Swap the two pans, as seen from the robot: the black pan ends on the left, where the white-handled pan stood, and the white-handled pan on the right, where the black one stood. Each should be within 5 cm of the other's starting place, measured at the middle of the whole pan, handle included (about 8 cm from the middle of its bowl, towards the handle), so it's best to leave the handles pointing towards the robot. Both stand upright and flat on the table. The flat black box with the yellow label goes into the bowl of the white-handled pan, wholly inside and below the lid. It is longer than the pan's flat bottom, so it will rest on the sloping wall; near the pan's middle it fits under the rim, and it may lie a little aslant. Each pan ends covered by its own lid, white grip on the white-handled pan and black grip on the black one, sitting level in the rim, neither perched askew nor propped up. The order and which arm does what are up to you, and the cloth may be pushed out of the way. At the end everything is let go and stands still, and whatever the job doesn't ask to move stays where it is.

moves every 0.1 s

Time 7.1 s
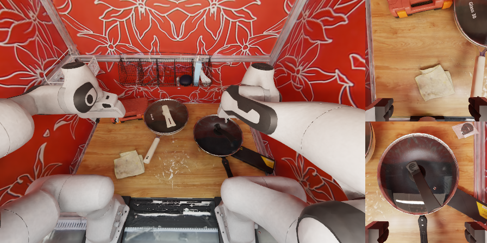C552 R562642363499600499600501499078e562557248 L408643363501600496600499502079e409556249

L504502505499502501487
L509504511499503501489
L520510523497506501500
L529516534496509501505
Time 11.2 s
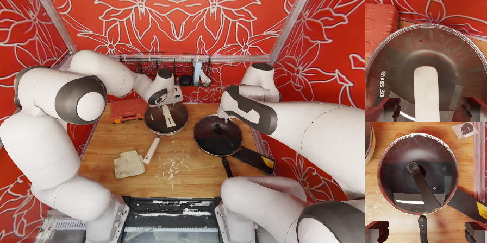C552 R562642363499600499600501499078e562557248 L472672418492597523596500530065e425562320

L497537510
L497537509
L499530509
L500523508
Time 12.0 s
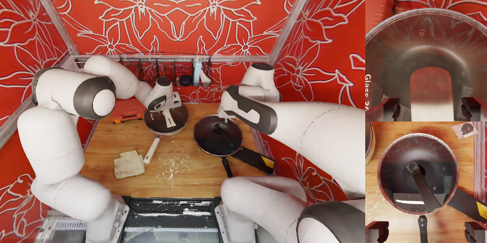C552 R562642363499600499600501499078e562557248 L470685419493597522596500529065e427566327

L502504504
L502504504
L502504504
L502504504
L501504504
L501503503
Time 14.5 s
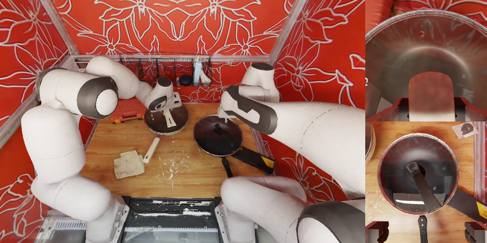C552 R562642363499600499600501499078e562557248 L470686421493597522596500530039e427567328

L495454491500494500490
L486447477500482500490
L478443463500471499490
L470448449500462499490
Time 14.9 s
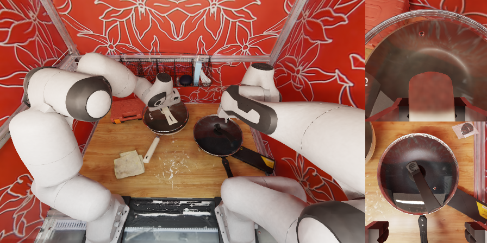C552 R562642363499600499600501499078e562557248 L467678417489597520589500546039e426563322

L464453441500458499490
L460458437500455499490
L459462436500454499490
L456466437500455499490
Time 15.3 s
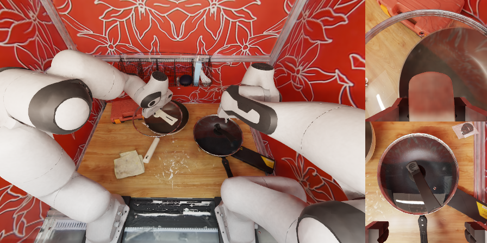C552 R562642363499600499600501499078e562557248 L459670404481597514564501577039e422556310

L455469438501455499490
L448476441501457499490
L443481443501459499490
L434493449501464498490
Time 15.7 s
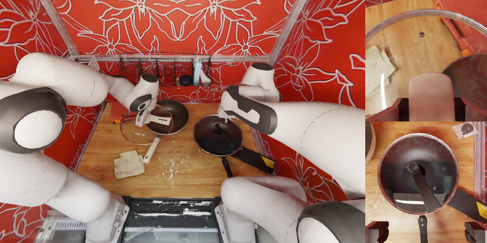C552 R562642363499600499600501499078e562557248 L443667387475597504521501598039e415551296

L427502454501469498490
L421514463501477498490
L419524471502483498490
L420532481503491498490
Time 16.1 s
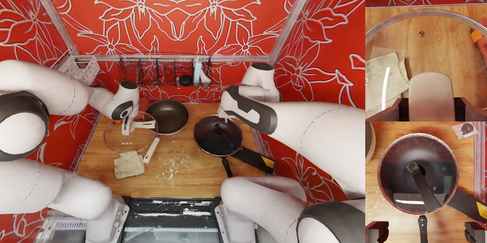C552 R562642363499600499600501499078e562557248 L420674378476597497497502600039e410550290

L421538487502495498490
L426543492
L428548496
L443550499
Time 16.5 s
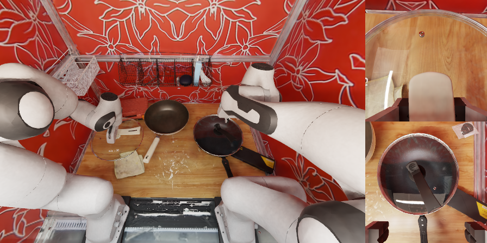C552 R562642363499600499600501499078e562557248 L399685374477597498492500600039e407551295

L456550501
L475544504
L487537507
L494527511
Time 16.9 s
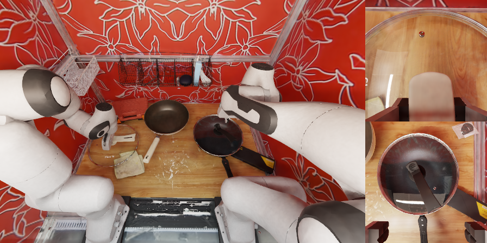C552 R562642363499600499600501499078e562557248 L389699372478597497494502600039e405555311

L496520512
L496513512
L496509510
L496504509
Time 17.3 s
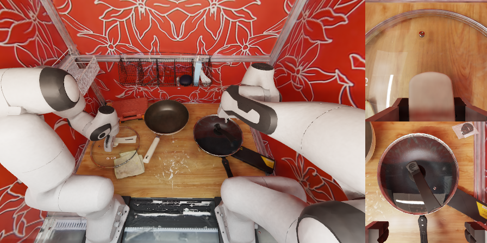C552 R562642363499600499600501499078e562557248 L389706373478597497494502600039e405559319

L496501508
L496500507
L496500507
L497500507
L497500507
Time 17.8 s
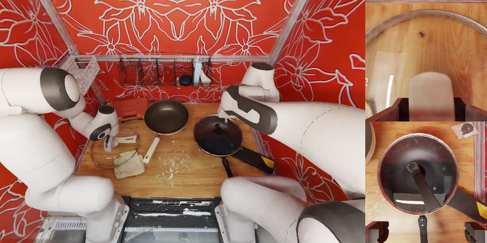C552 R562642363499600499600501499078e562557248 L389706373478597497494502600039e405559319

L497500506
L498500505
L499500503
hold
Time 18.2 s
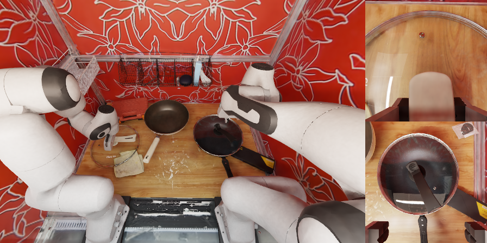C552 R562642363499600499600501499078e562557248 L388706375477597498494501600039e405560320

hold
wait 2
L501500499500500500527
R500500500500500499500 L501500499500500500527
R500499500 L501500499500500500526
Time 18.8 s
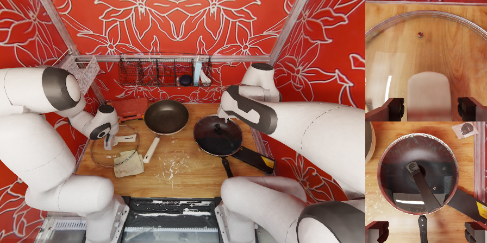C552 R562642363499600499600501499078e562557248 L388705376477597499494500600061e405560320

L500500497500500500509
R505504500499498499500 L502494495
R509509500498496499500 L504488495
R520519501497490498500 L509473495499501500500
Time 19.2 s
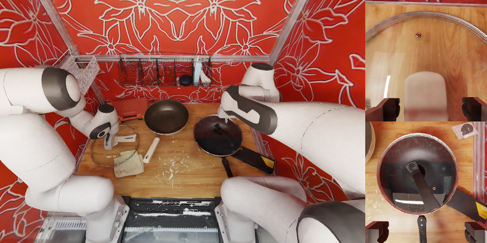C552 R563642363500600499600500501078e562556249 L388705376477597500494499600066e405559318

R529530502495486499500 L513458494499502500500
R541544503493480499500 L528451490498514500500
R549554503492476499500 L540449485498526500500
R553562503492472498500 L550453479497536500500
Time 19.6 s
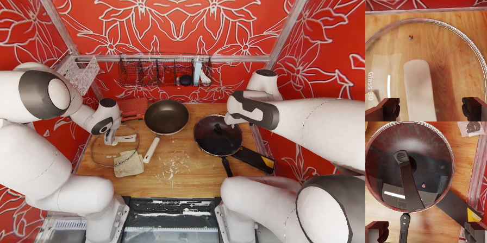C552 R574652363502600494598499520078e564554256 L396693379476597504508498600066e406554307

R554565503492470498500 L554458475497542500500
R552568502492468498500 L555465475497545500500
R551569502493467498500 L554470475497546500500
R548570500494465498500 L554478477496547500491
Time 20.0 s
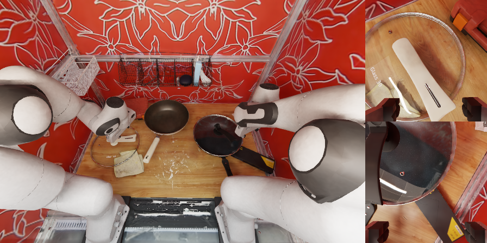C552 R587667363506599490589499546078e566551270 L411684376480597513545498589066e408551294

R545571499495464498500 L554485480496547500491
R540571496497463500500 L555493483496548500500
R535571495498463501500 L556499486496548499505
R528564493500467502500 L556506488496548499500
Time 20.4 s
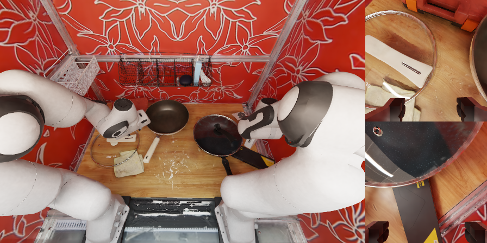C552 R599685363510599492567499574078e569551290 L428680373487597520581499558054e408550288

R522558492500470503500 L556510490496548499500
R515545493500476503500 L555516493495547500500
R510535494500482503500 L554521495495546500500
R505523496500489502500 L548523499495540501500
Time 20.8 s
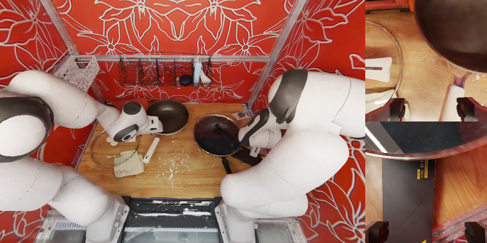C552 R604699360509599495545500590078e572555306 L448682370499598521600498510054e412551292

R503514498500494501500 L542523503496536501500
R502508500500497500500 L531520504496528502500
R502505500 L524517504497522502500
R502504500 L514512503498514502500
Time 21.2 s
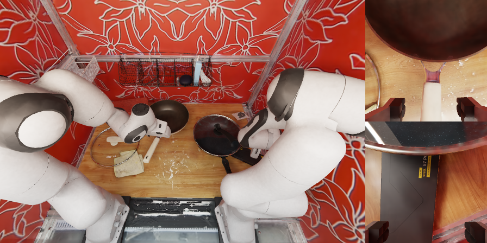C552 R604701360509599495542500591078e573556309 L458686371504598518599500483054e417552299

R502504500 L507509502498508501500
R502505500 L502506501498505500500
R502504499 L501505500498503500500
R501503500 L501504500
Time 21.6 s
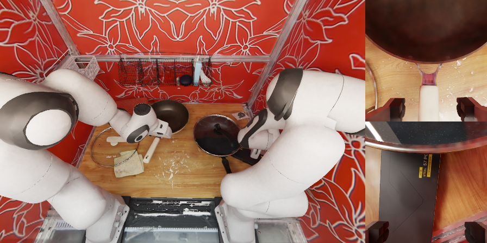C552 R604702360509599496541500591078e573556310 L459687371504598518598500479054e419553300

R501502500 L501504499
L500504499
L499503500
L498502501
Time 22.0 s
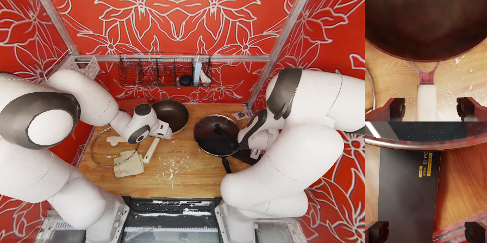C552 R605702360509599496541500591078e573556310 L460688371504599516597499478054e419553301

L498501502
L498500501
hold
hold
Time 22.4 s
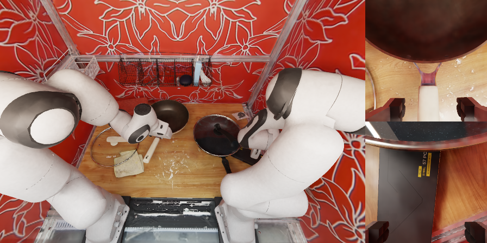C552 R605702360509599496541500591078e573556310 L459689371504599516597500478054e420553301

hold
hold
R496500502502500504500 L500506502
R493500504503500508500 L501513505
R485500507507499515500 L501525505
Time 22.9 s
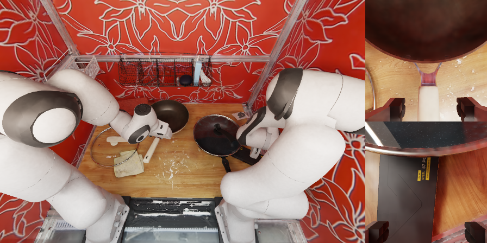C552 R603703361504600497542501591078e574556310 L459690371504599516597499478054e421554303

R479500509509499520500 L501535505
R476500511511499523500 L500538503
R474499513512498525500 L499536502
R475500513511498524500 L499530502
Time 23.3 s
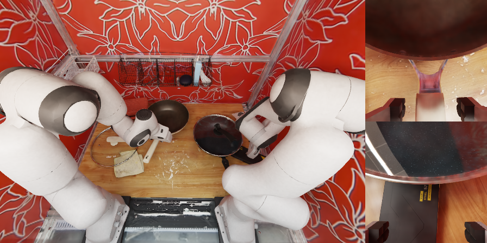C552 R597703363485599507542500591078e576557310 L459699371504599515597499477054e426557311

R479500514510498522500 L500523502
R485500513507498517500 L501516501
R489501510505498513500 L502511501
R492501508504499510500 L502506501
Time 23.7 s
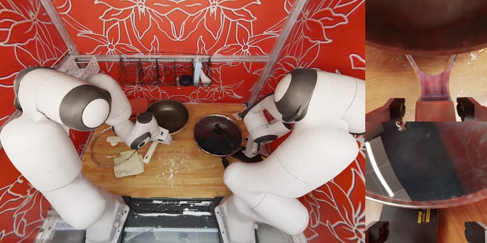C552 R592703366469594514541500591078e578557310 L458704371504599515597499477054e429560316

R492501506503499508500 L502503501
R495500504502499506500 L502501501
R496500503501499504500
R498499502501499503500
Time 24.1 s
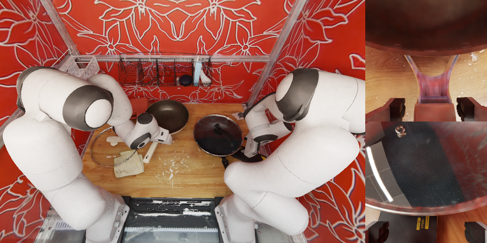C552 R591703367465592516541499591078e579557310 L458705372504599516597500477054e430561316

R498499502
R498499501
R498499501
hold
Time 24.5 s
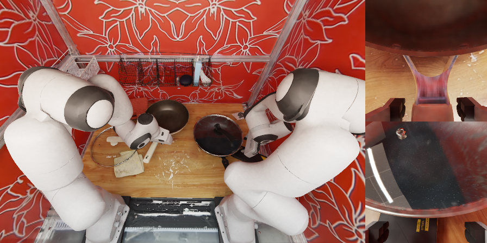C552 R591703367464592516540500592078e579557310 L459705372504599516598500478054e431561316

hold
hold
hold
hold
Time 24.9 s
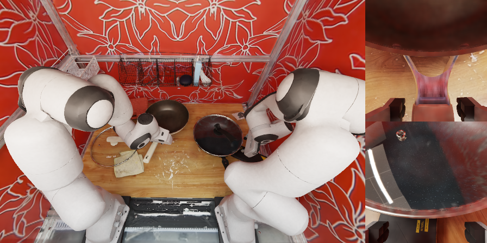C552 R591703367463591516540500592078e580557310 L459705372504599516598500478054e431561316

hold
L500500500501501500460
L500500500501501500460
L500500499500501500460
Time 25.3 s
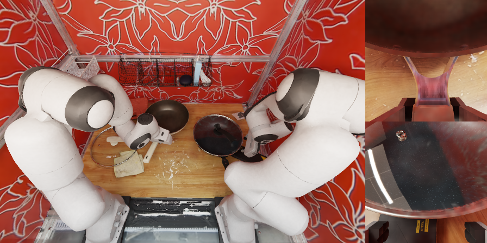C552 R591703367463591516540500592078e580557310 L459705372504598517597500477029e431561316

L500500499500500500472
L500500499500500500472
L500500499500500500471
L500493499
L500486499
R498500501 L501470498
R496500502 L502454497501499500490
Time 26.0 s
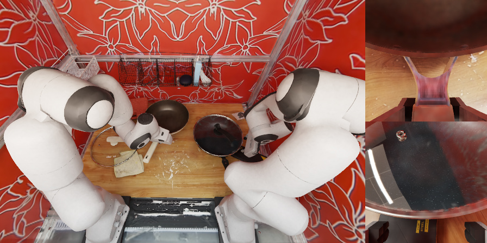C552 R591703367463591516540500592078e579557310 L459704372504599516597500477029e430560315

R492500504 L505437493503496499490
R489500505 L508423489506493498490
R485500506 L497420488506489497490
R483501507 L484422488505486496490
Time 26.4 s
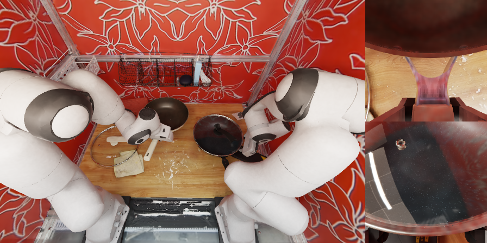C552 R588703368462591517540500592078e579557311 L459692369499599516599504484029e422554304

R480501508 L467430489503484496490
R477501509 L456439489501484496490
R469501512 L451447490500484495490
R464501514 L451451492499484495490
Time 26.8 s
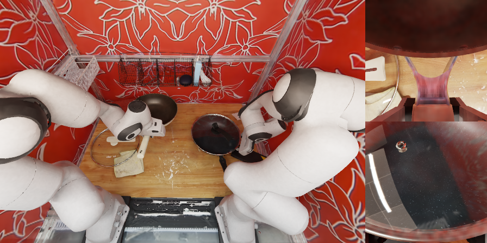C552 R583703370462591517540499592078e578558312 L447681367495599513600505499029e409550290

R457501516 L451454494498485494490
R453500518498500499500 L452455496498486494490
R446500521 L452457499498487494490
R441500524498500499500 L452458500499488494490
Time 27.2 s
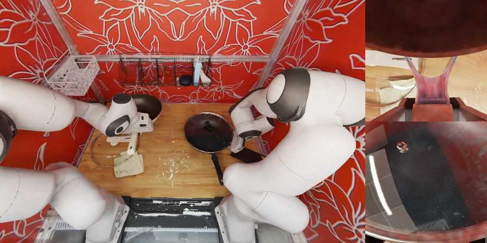C552 R571703374462591516538500592078e575558315 L431675366494600506599505516029e399550280

R437500525 L455460501499489494490
R435499526 L458462502499490494490e470510453
R435499526 L467465503500493494490e475510460
R437499527 L475467505501495495490
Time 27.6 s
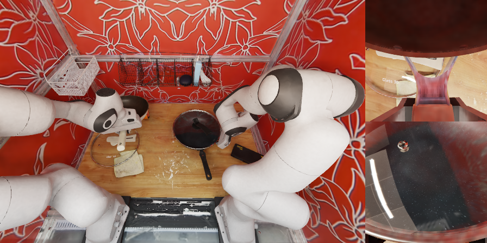C552 R555703380461591515537501593078e571560319 L419671365495600500596504528029e394552273

R439499527500502499500 L486470507503498496490
R440500527 L494473508504500496490
R440500527 L499475508505502497490
R439500527 L500476508504503497490
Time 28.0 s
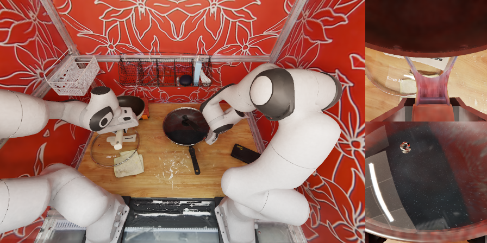C552 R539703386461591514536501593078e567562324 L415670365497600499595504532029e392552271

R439500527 L501476508504503497490
R438500527 L501476508504503497490
R438501527 L501477507504502497490
R439500528501501498500 L501482505504501498490
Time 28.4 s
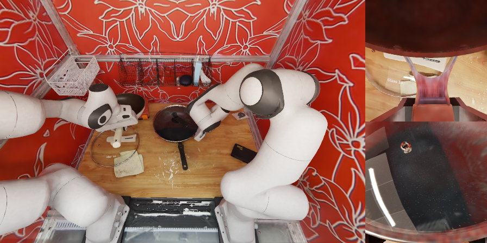C552 R522703392461591514537502593078e562566329 L415667367498600500595502530029e391553269

R441500528 L501488502503500498490
R442499528 L501495500
R452498524 L502500499
R461498521502502499500 L502504498
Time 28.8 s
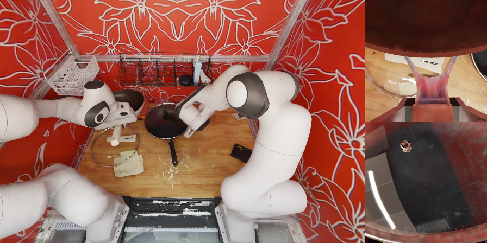C552 R506704398462591513536502593078e553569333 L415663368500600503596499530029e390554265

R480497514502503499500 L502505498
R495497509502504499500 L501505498
R501497507502504499500 L500504499
R501497507502503499500 L499503501
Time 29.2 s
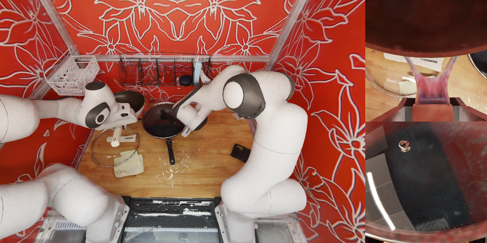C552 R503704399462591514537502593078e552570334 L416663366500600502596500529029e390554265

R500497506501503499500 L499502502
R499498504501503499500 L500502503
R498498504 L500501503
R498498504 L501501503
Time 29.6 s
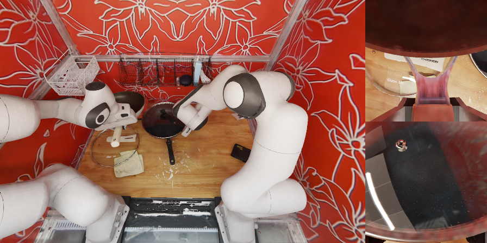C552 R504704399462591514538502593078e552570334 L415664366500600502596500529029e390554266

R498498504 L501500503
R498498503 L500500502
R497498502
R497498501
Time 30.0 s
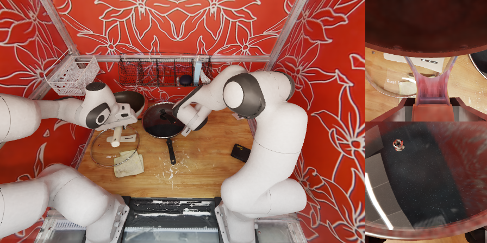C552 R504703400463592515540501592078e552570334 L415664367500600502596500529029e390553266

R497498501
R497498500
R497498500
R498498500
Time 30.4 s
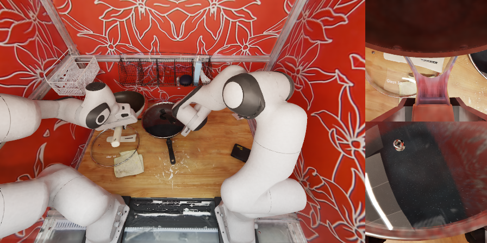C552 R503703400463592516539500592078e552570334 L415664367500600503596500529029e390553266

R498499500
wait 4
R507496498
R513494496
R528488491500501499500
R542482487499503498500
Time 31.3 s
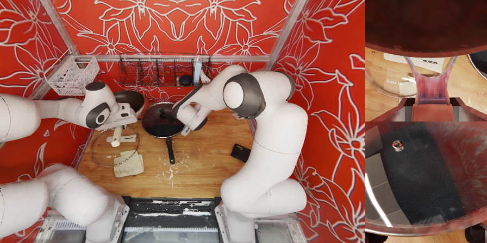C552 R504703401463592516540500592078e552570334 L415664367500600503596500530029e390553266

R561474484497510494500
R573470479494515490500
R581467477491520488500
R582465474489523486500
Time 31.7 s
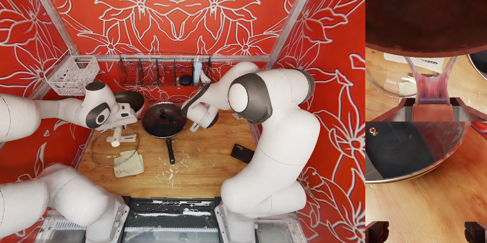C552 R523695402474595518554499584078e554562323 L415664367500600503595500530029e390553266

R581464472488526487500
R580465472487527487500
R580472469487529490500
R580478468487530491500
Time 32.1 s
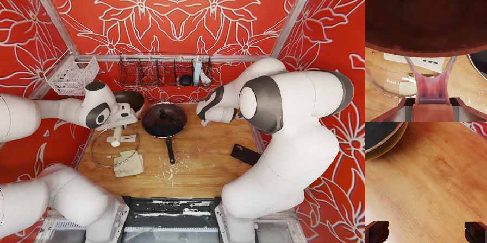C552 R543685400489598514572498569078e556556311 L415664367500600503595500530029e390553266

R578488465487532494500
R576497463488533496500
R574506460490535498500
R573514458492535499500
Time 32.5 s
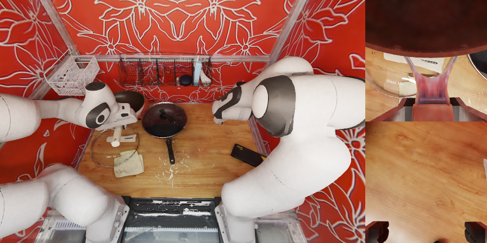C552 R569682394499600506593499536078e562554305 L415664367500600503595500530029e390553266

R570521455493535500500
R567525454495535500500
R564530454497536501500
R562535455499536500500
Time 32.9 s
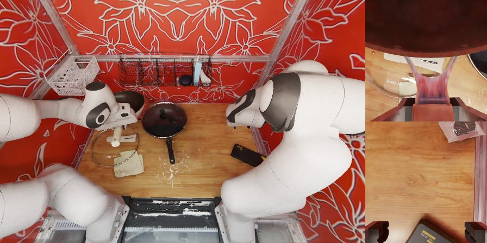C552 R589687384500600504600500500078e567554305 L415664367500600503595500530029e390553266

R558541455500535500500
R555545456501534500500
R547544459501531500500
R542542462501527500500
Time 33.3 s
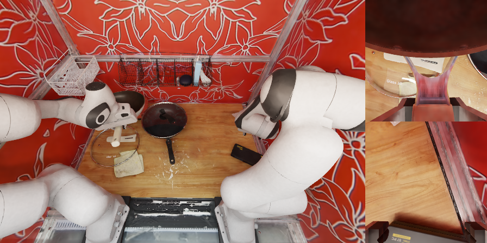C552 R606696375502600506594500466078e570556311 L415664367500600503595500530029e390553266

R531535468500520500500
R523528472500514500500
R513520479499507500500
R507513484
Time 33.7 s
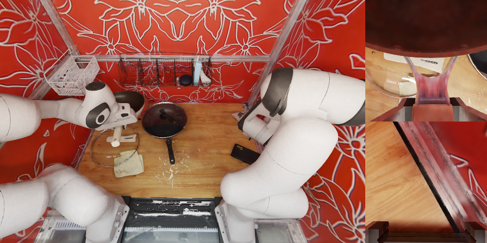C552 R612702370503600507587501451078e573559317 L415664367500600503595500530029e390553266

R503509487
R502507489
R502507488
R502507488
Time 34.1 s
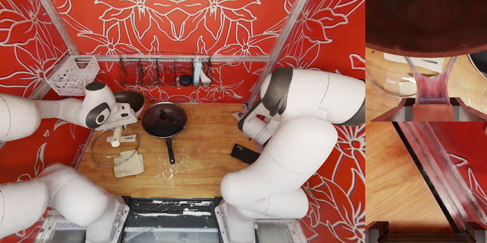C552 R612703370503600507587501450078e574560318 L415664367500600502595500530029e390553266

R502507489
R501505491
R500503493
R499501496
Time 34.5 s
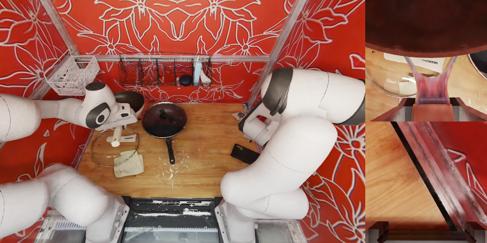C552 R613705367503600506587500451078e575560318 L415664367500600502595500530029e390553266

R499499499
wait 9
R500503503497500502500
R501509506494500504500
R501518505493500504500
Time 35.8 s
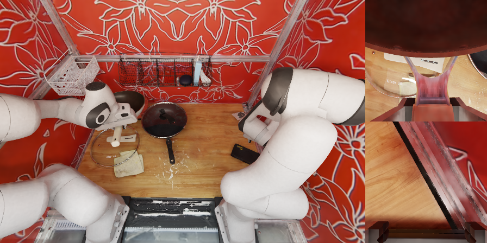C552 R612705367502600505587501452078e575560319 L415664367500600503596500530029e390553266

R501527504494501503500
R501532501495501501500
R500533499496501501500
R501529499
